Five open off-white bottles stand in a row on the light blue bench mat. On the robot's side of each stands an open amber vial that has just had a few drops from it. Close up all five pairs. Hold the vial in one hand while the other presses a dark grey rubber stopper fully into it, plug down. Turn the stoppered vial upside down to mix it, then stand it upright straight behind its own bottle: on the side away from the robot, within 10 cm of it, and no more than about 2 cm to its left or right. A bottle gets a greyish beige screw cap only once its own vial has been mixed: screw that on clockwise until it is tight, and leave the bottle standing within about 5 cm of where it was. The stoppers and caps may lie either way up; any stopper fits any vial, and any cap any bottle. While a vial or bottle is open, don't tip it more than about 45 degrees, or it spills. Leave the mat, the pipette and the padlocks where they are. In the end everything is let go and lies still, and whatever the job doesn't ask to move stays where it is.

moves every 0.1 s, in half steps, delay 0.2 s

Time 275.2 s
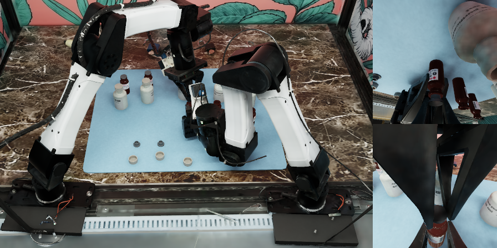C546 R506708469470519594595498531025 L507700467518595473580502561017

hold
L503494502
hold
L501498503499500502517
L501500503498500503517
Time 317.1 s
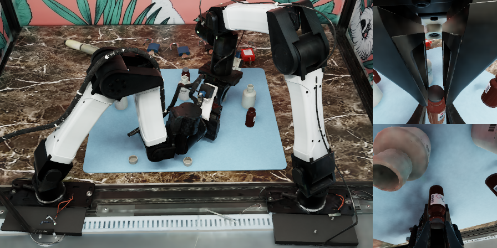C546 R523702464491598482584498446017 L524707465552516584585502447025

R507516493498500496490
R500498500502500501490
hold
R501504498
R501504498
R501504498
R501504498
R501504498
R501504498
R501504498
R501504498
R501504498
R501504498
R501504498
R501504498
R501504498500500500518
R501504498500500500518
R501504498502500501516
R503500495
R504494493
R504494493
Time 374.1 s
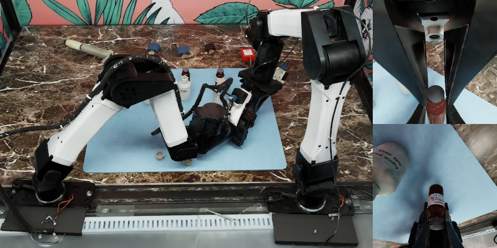C546 R546701457482597482568499426028 L548707458572516567568502426025

R501496503
R501496503
R498478503
R498460503
R497452505
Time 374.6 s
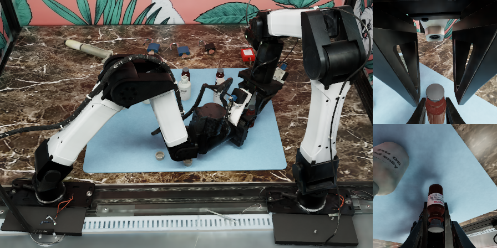C546 R546701457483597482568499427038 L548707458573516567568502426025

R498454503
R500468500
R501478498
R500484500504500500469
R501486503504500500469
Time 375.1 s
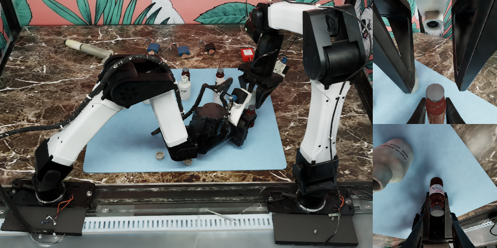C546 R546696457483597481568498427038 L548707458573516567568502426025

R500486504506500502486
R500486504
R500486504
R500490504
R500508504
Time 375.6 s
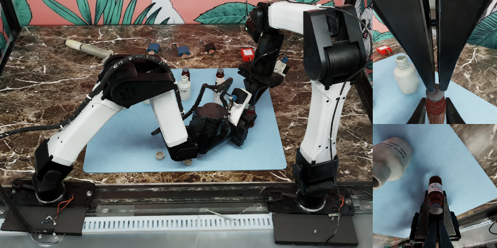C546 R546696457483597481568498427004 L548707458573516567568502426025

R500524504
R501532503
R500536500
R501536498
R503534499497500498500
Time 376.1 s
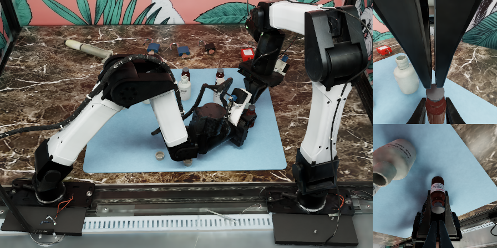C546 R546695457482597483568500427004 L548707458573516567568502426025

R506542494493500496500
R509552489490500494500
R513566482485500490500
R518574478481500488500
R521578475481498485500
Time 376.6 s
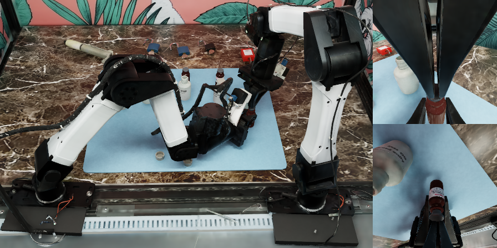C546 R546698457483597483568500427004 L548707458573516567568502426025

R528592468476498482500
R531600463472498480500
R533600455471498479500
R532598457472498480500
R533592459475498479500
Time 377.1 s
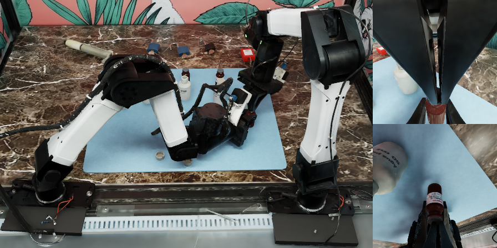C546 R547701457483597482568498427004 L548707458573516567568502426025

R521558475484498488500
R507526488492500495500
R502500497497500498500
R496472507503500502500
R496474507503500502537
R497478505503500502537
R499492497499500502519
R499500494
R498502496
hold
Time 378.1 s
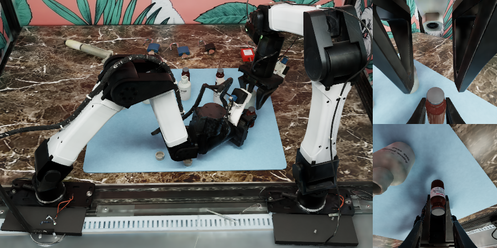C546 R546697458483597483568499427040 L548707458573516567568502426025

R500514500
R502526501
R502538501
R502548501
R503544499
R502534501
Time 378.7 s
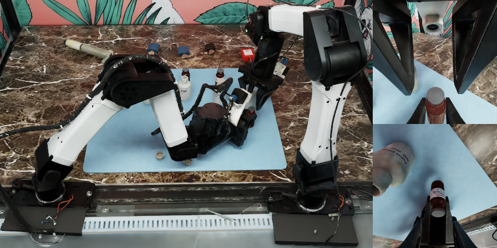C546 R546698458483597484568500427040 L548707458573516567568502426025

R502526501
R503524499
R504524498
R503524495
R503520495
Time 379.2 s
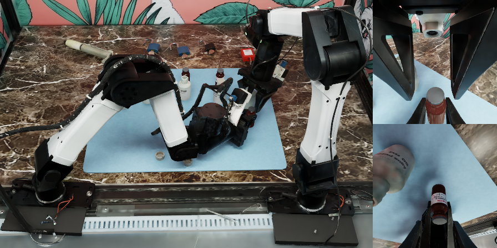C546 R546700458483597485568500427040 L548707458573516567568502426025

R502512497
hold
hold
hold
R500500500500500500460 L500498500
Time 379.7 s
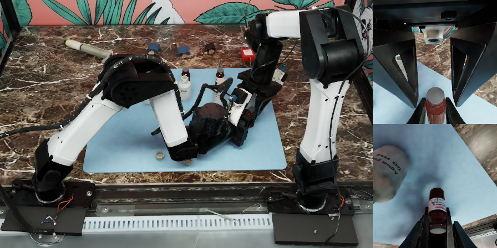C546 R546703458483597483568499427040 L548707458573516567568502426025

R500500500500500500460 L500494500
R500500496498500499476 L500494500499500502522
R500502500500500500482 L501494498499500502522
R500500500500500500482 L501494498500500500519
R500500500500500500482 L504476500503500492500
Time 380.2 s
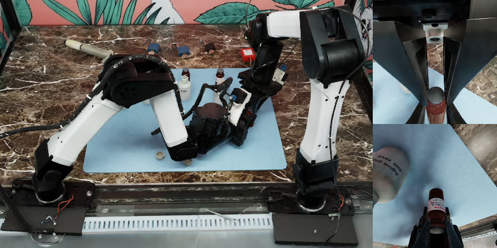C546 R547703458483597483568499426019 L547708458572518567568502427035

L508464503503500488500
L508464503504500486500
R506468483492500497490 L504456500503500488500
R513434465483500497490 L502450497505500489500
R508388477497500501490 L486438484504500490500
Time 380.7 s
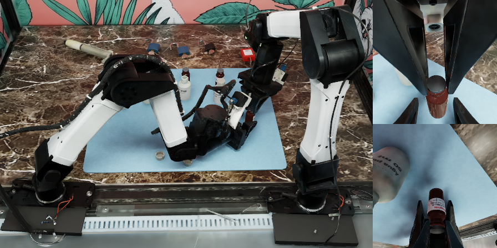C546 R547703458483597483568499426019 L546711458571522567568504427045

R500350496514500504490 L472420470503500492500
R486330552548498514490 L451420455495506511500
R472324603574498521490 L442426442489512529500
R461356658595496525490 L438454442480518547500
R454386696607494525490 L437488443474520559500
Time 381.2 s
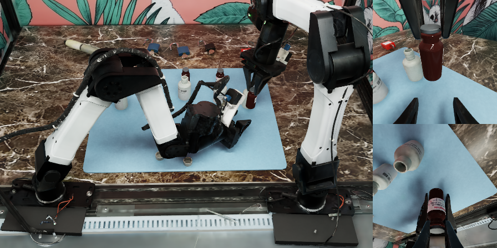C546 R546684461480598492568508427019 L540704453571525565566506425045

R452384718619492526490 L431528440467522574500
R449358733630492526490 L423554435462524582500
R456322723638494526490 L421550431458524585500
R462292710643496524490 L417534429456524584500
R474252680650498524490 L406524424450524587500
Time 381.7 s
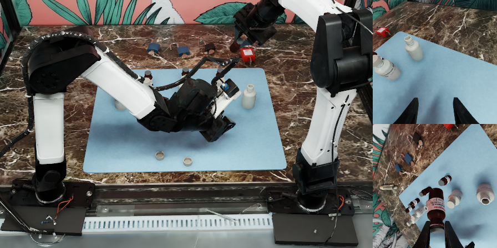C546 R538667492467583545567554449019 L529699444564558551553515417045

R482220655655500525490 L390524419447522592500
R497190605660502523490 L383522416443520594500
R507168564665504524490 L379524414441518597500
R522162502669508524490 L389548425447514587500
R534158458671510525490 L394564435455510575500
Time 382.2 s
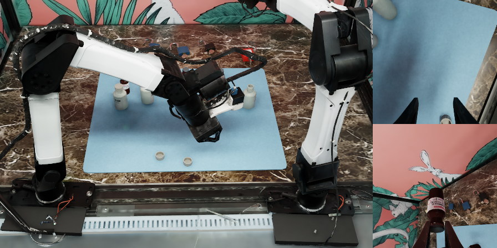C546 R532638521458529586559581502019 L518699432534591523536510407045

R547176404671514525490 L414560453468506553500
R556190363671516525490 L443544471481504533500
R561230333659516525490 L469520485489502517500
R565268316648516525490 L477510492493502512500
R560320330624516522490 L477510492495500511500
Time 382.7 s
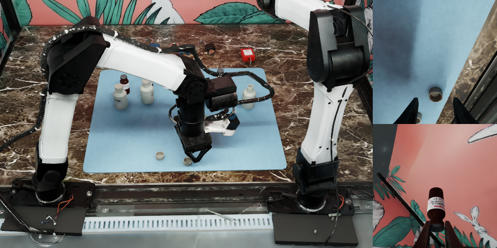C546 R535599521460458582552563557019 L507708424503600503529502404045

R551364352597514519490 L475510494495500511500
R543400380573512516490 L475510494495500511500
R537418400558508513490 L477510495495500511500
R530432422545506512490 L477508495495500511500
R527442439533504511490 L482508495496500510500
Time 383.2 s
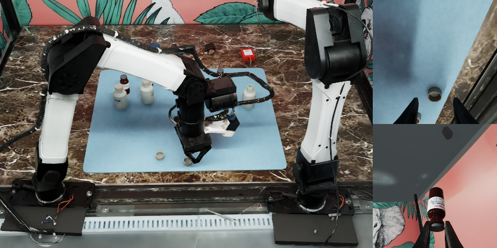C546 R540578504468420551553530580019 L507709424503600503528502404045

R522448450525504509490 L488504497498500506500
R521452456522504509490 L492502497
R520452458521504508490
R520454458521502508490
R518460464516502508490
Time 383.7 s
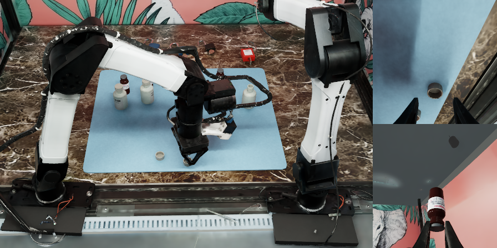C546 R542575499470415543553522582019 L504710423498600501528501404045

R515474476510502506490
R510486488
R506492494
R503494495
R500494496
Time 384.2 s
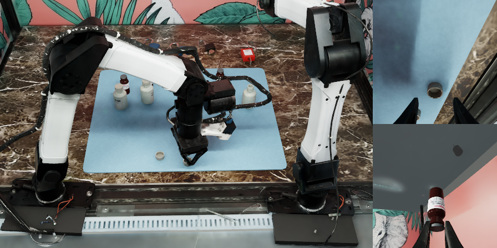C546 R544570495474410536554517583019 L504710423498600501528501404045

R500494496
R499494494
R499494494
R499496497
hold
R498502503
R498504503
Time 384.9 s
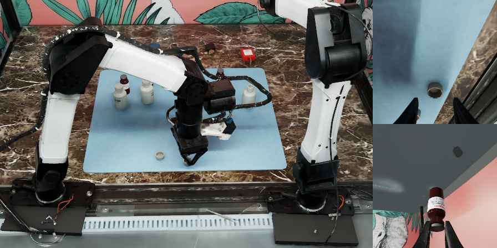C546 R544569494475410535554517582019 L504710423498600501528501404045

R498502503
hold
hold
hold
hold
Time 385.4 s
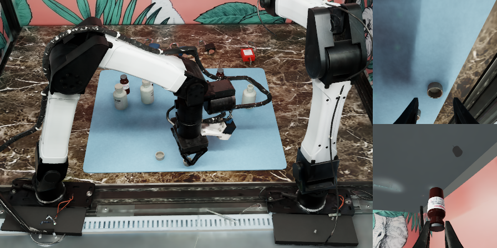C546 R544569494475410536554517582019 L504710423498600501528501404045

R492518531486498496490 L502510501
R488536561471498493490 L499522502
R478566609449496491490 L499528502
R472590645429494488490 L503530502
R468626674411492487490 L507522504
R464662695397492487490 L507516504
R467706694385492487490 L503512502
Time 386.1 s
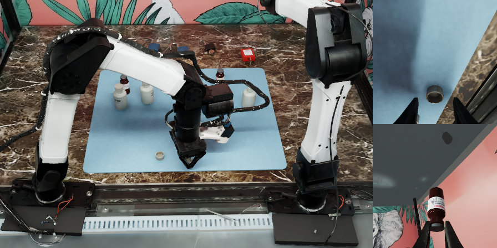C546 R542575506471421553554533578019 L503713423498600501528501404045

R468732681379492485490 L502508501
R479752645375494487490 L499508502
R486756612377494488490 L499508502
R493762567378496491490 L499506502
R498764537377498493490
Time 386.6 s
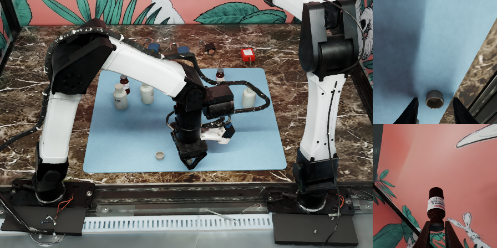C546 R537608536464476590556572542019 L504714423499600501528501404045

R506766490372500492490
R512762458369502493490
R522746410368506492490
R526730377365508493490
R532700333362510490490
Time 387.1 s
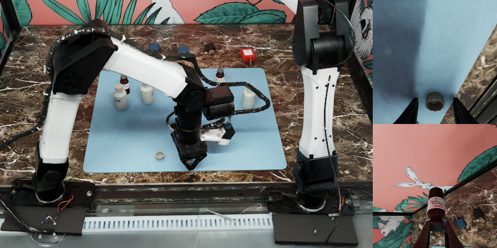C546 R539653539467548581561577479019 L504715423498600501528501404045

R537674303357512490490
R536634301369514490490
R533600310380514491490
R523586344403512493490
R516584373421510495490
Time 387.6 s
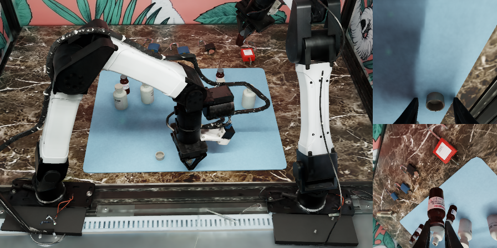C546 R546682512477594525561534429019 L504715423498600501528501404045

R508590408443508497490
R504598434456506498490
R500592455468504501490
R497580475479502503490
R495562485483502504490
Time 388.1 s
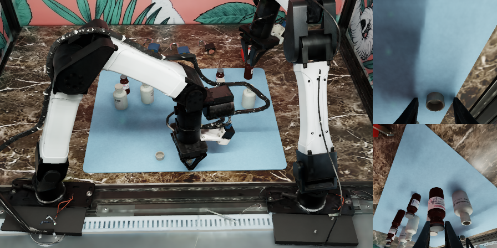C546 R549691495482598494559506419019 L504715423498600501528501404045

R494548487486502503490
R495540485486502503490
R496538481485502505490
R497538479483502504490
R496536476483502504490
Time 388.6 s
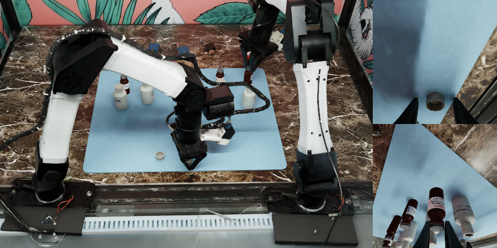C546 R549697495482598492558504419019 L504715423498600501528501404045

R498530480485502502490
R498522485489502502490
R498510492494500501490
R500500493
R499498497
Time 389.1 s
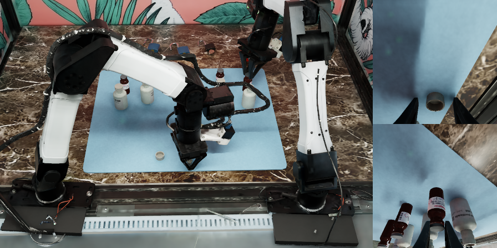C546 R549702492481597486558500418019 L504715423498600501528501404045

hold
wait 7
R501500503 L500500500500500500460
R501504506 L501500498500500500460
R501506506 L525466497494498484474
R501508506 L550430496490496467479
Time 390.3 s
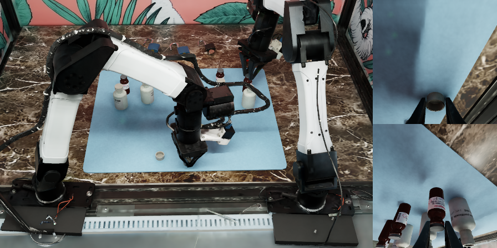C546 R549702492481597485557499418019 L504715423498600501528501404026

R501508506 L547406516482480439479
R501506506 L542382538477464412479
R501506506500500500518 L525374554473452393490
R501506506500500500518 L522380559468450385490
R492474523511500505516 L527380558471462377490
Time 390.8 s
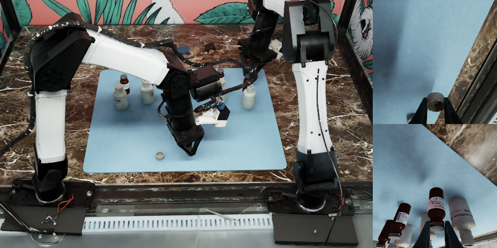C546 R549702492481597485557499418019 L504705427522597494539486409021

R483440541524498511500 L531368560477472372490
R469412535549474524500 L521364561486482373490
R457398515568450534500 L506362561494490375490
R450394490588426537505 L502358560513504385490
R440388490607412540505 L500352559530514396490
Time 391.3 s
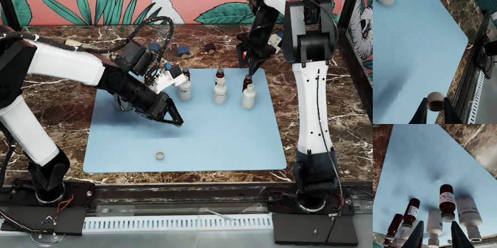C546 R547698494476597492561509421036 L497694440577564497546442432021

R430404491618402537513 L507354549540520407490
R423418491625400534511 L506374539539522420490
R418428491630398530518 L511416524520520439490
R415424489637396530512 L515440517504518453490
R413412492647398527515 L526446504505516465490
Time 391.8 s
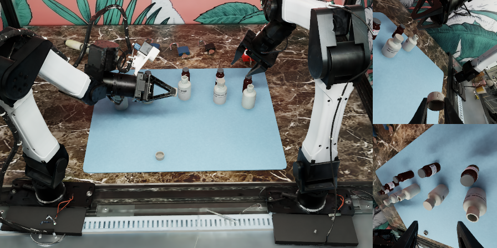C546 R539687482451585521581553474053 L495682454598520503516428433021

R415404489655400525509 L533444497511512476490
R415400481661406522506 L528438494519510481490
R417398471664410521500 L522444495522508483490
R420400461667416521500 L513454499520504487490
R425400455669418522500 L510460499517504487490
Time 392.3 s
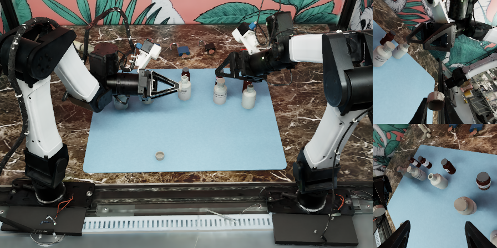C546 R527684473424555535564552557071 L498680456600507498504422437021

R428400450671422521500 L510464499516504489490
R431402444674426520500 L510464499516504489490
R436422448664438518500 L510470499514504492490
R442442449650448517500 L507478500510502495490
R436458455622458516500 L503488499507502497490
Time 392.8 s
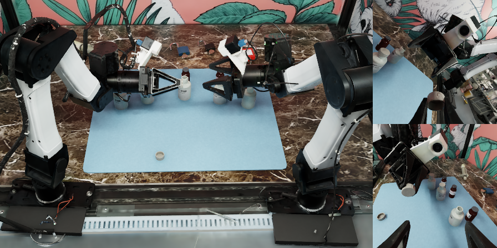C546 R516679465406522527526495596071 L499678456600504498502425434021

R430466458597464514500 L501494498
R437468469570476513500 L499496497
R449466484549486512500 L498498499
R468460501537494512479 L498498499
R481458507529500511479
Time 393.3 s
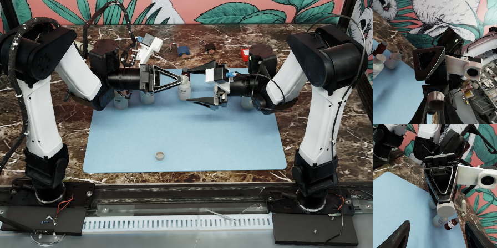C546 R503680456400507505501441581071 L500675456600502497499427431021

R490462508522502509488
R491468506519502507500
R492470505516502508500
R492470505516502508500
R492472505515502507500
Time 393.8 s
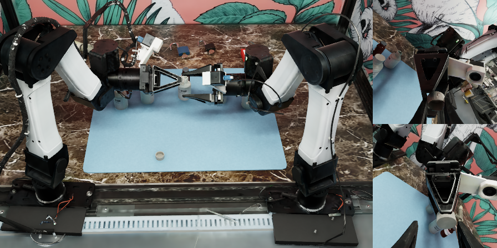C546 R501678456400504503500435576051 L500675456600502496499428431021

R495478504510500504500
R498486503
R500492500
R501496498
hold
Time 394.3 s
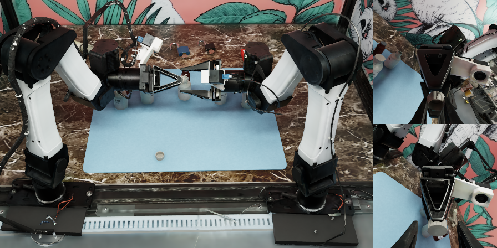C546 R500675457400502504502431572051 L500675456600502496499428431021

hold
hold
hold
R501504498
R500504500
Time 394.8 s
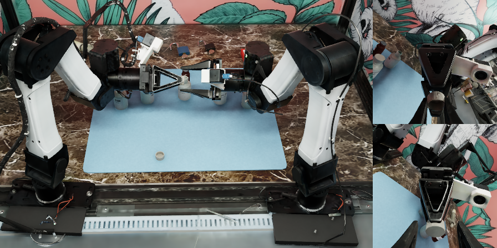C546 R500674456400501504502430571051 L500675456600502496499428431021

hold
hold
hold
hold
hold
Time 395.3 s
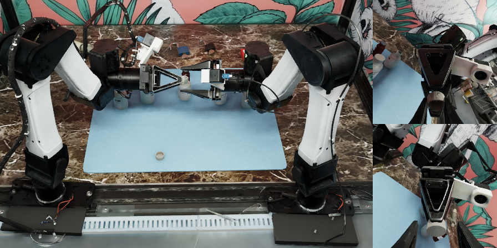C546 R500675456400502504502430572051 L500675456600502496499428431021

R500500500500500500460
R500500500500500500460
R500500500500500500469
R500500500500500500480
R500500500502500501480
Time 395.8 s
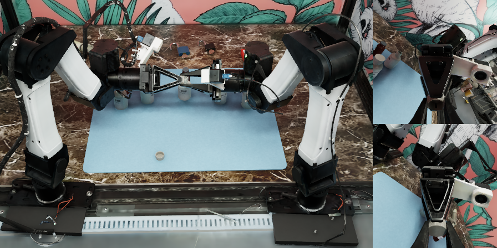C546 R500675456400502504502431572022 L500675456600502496499428431021

R500500500502500501480
L500500500500500500519
L500500500500500500519
L500500500500500500517
hold
hold
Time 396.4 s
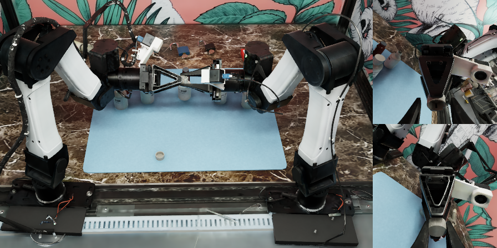C546 R500675456400501504502430572022 L500675456600502496499428431039

hold
R527510503493504496490
R553514503489508491490
R567522510482520479490 L510500521520480498500
R568522512479528470490 L518500542542462498500
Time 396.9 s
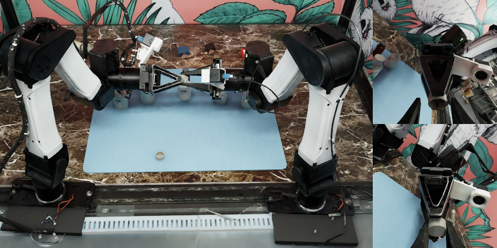C546 R501674457400501505503430571022 L500675456600502496499428431039

R561532515475532461490 L533510545573450504524
R562550522467538451490 L541520540595444511524
R568564531461544442490 L543532530604446519519
R574564533458546435490 L539544527606446527507
R583568529457544423490 L534546521595454529500
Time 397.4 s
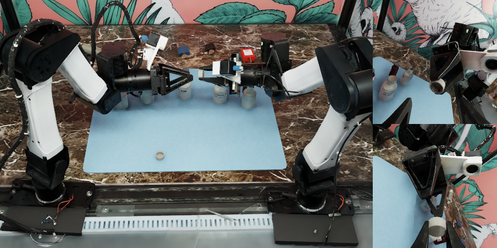C546 R513674461404518523505434575022 L507674459599501514513455411064

R593572526454540412490 L529542514585464530500
R601574519451532402490 L516532515566470523500
R610580510446524395490 L507522519550474518500
R617586498438510389490 L500514519531480510500
R622580487434498387490 L497508517518486505500
